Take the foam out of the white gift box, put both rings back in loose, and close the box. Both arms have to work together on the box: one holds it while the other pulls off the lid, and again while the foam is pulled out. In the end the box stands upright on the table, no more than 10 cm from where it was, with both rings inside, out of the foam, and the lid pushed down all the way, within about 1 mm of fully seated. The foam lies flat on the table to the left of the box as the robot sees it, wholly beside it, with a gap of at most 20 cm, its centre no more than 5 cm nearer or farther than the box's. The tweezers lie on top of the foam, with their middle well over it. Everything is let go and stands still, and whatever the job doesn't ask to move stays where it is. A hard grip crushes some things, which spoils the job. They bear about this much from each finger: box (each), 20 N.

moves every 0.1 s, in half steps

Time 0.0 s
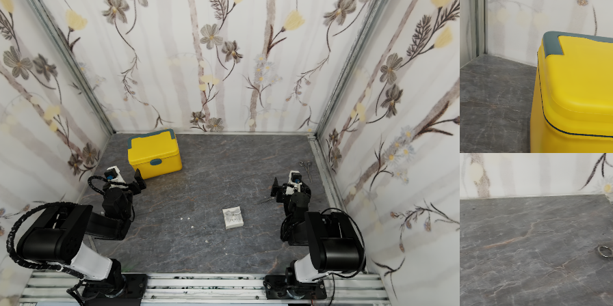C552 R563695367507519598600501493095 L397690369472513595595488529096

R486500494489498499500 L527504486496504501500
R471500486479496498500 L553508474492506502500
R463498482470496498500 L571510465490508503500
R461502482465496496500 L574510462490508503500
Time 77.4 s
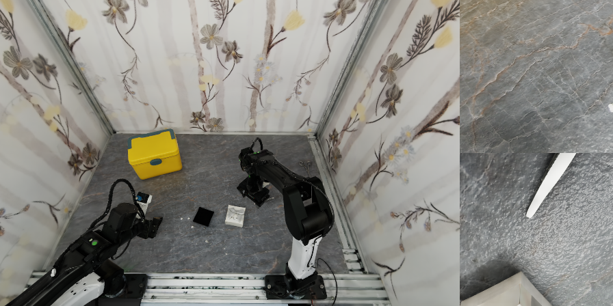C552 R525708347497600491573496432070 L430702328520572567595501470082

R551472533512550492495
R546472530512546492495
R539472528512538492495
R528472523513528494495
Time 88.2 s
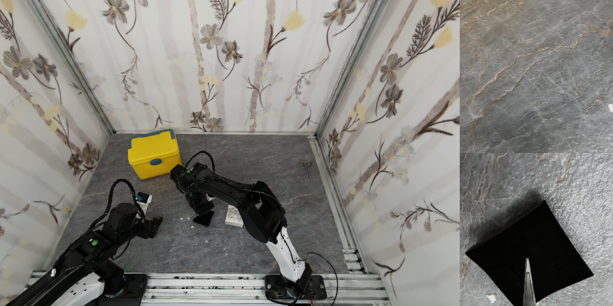C552 R476708336501600500562499421008 L430702328520572567595501470082

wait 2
R501518502
R501534504
R502548508
R501552510
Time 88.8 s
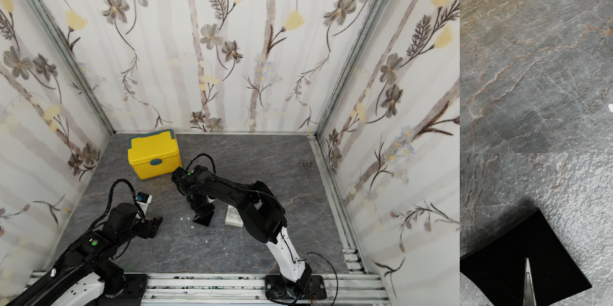C552 R477711335502600499562498421008 L430702328520572567595501470082

R497548511
R497546511
R495544510
R496548507
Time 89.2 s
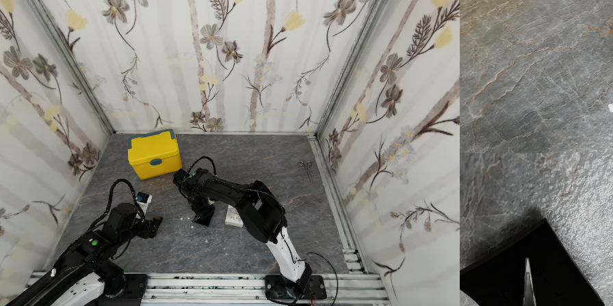C552 R476715336500600501561501421008 L430702328520572567595501470082

R499542504
R501538504
R502534501496498495500
R502534501496498495500
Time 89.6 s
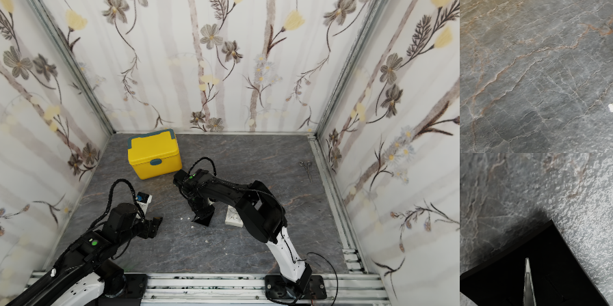C552 R476716337499600501561502421008 L430702328520572567595501470082

R504534501494498495520
R504534501494498495520
R504530501496498495513
R502520499
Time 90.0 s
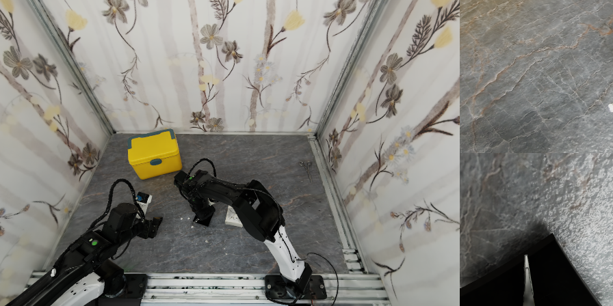C552 R476719337501600500562500421027 L430702328520572567595501470082

R499508498
hold
R499482498
R499466498
R499440498
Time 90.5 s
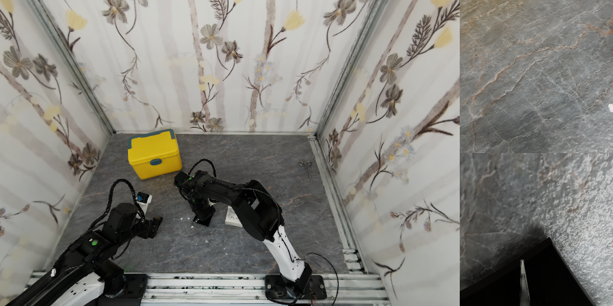C552 R477719337502600499562498421027 L430702328520572567595501470082

R498416501
R500398500
R505390496
R508412493
